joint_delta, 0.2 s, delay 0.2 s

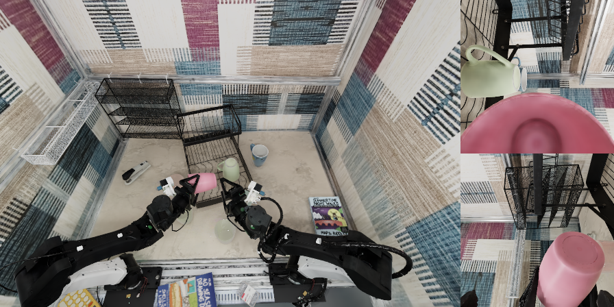R joints 60 63 21 44 27 89, 241 -43 238, 84 55 2, 1 2 -100, 91. L joints -47 66 23 36 -16 -88, 284 64 202, 84 -52 -13, 7 -12 99, 77. Camera -116 -62 882, 63 -1 -78, -3 -100 -1

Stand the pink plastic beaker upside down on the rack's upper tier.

R499500499492499498500 L490512506579475483458
